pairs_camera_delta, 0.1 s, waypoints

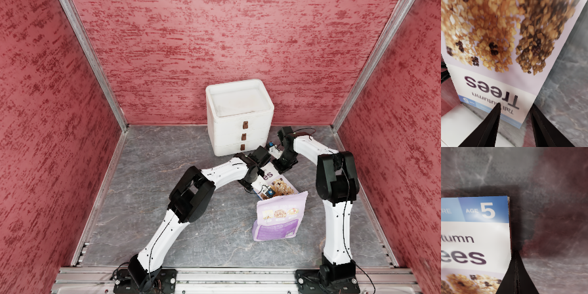R 277 112 1031, -7 58 81, 84 -40 36, 0. L 146 155 984, 24 39 89, -68 73 -13, 49. Camera 879, 1 -64 -77

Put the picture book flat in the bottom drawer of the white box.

R: position x=-18 y=+10 z=-12 rotation rx=-3.9 ry=-4.2 rz=+1.8 | L: position x=+12 y=-17 z=-13 rotation rx=+1.4 ry=+1.8 rz=-1.1 grip=+1
